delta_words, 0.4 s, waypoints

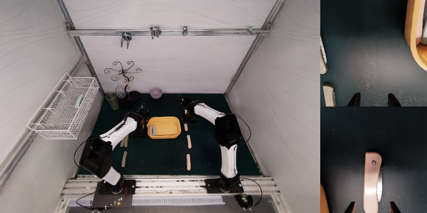R 205 829 533, 0 99 16, 100 0 1, 37. L -126 779 387, -3 99 10, 100 3 3, 33. Camera 879, 0 77 64, 100 0 0

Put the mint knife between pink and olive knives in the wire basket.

R right 0 tipaway 0 close 1 L right 77 down 5 away 81 tipaway 7 ccw 3 tipleft 3 close 1
